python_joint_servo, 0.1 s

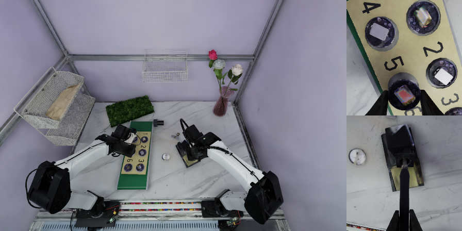R joints 33 74 60 -61 6 20, 227 -173 138, 25 5 -97, 22 -98 0, 13. L joints -23 82 52 -39 -1 -1, 284 181 83, 32 -13 -94, -39 -92 0, 43. Camera -126 -59 897, 63 -1 -77, -1 -100 0
right.servo_j([0.578, 1.295, 1.041, -1.062, 0.103, 0.345])
right.gripper.move(0.013)
left.servo_j([-0.408, 1.427, 0.900, -0.685, -0.009, -0.015])
left.gripper.move(0.043)

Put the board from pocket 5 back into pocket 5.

right.servo_j([0.569, 1.308, 0.998, -1.022, 0.099, 0.345])
right.gripper.move(0.000)
left.servo_j([-0.397, 1.444, 0.872, -0.649, -0.007, 0.005])
left.gripper.move(0.037)
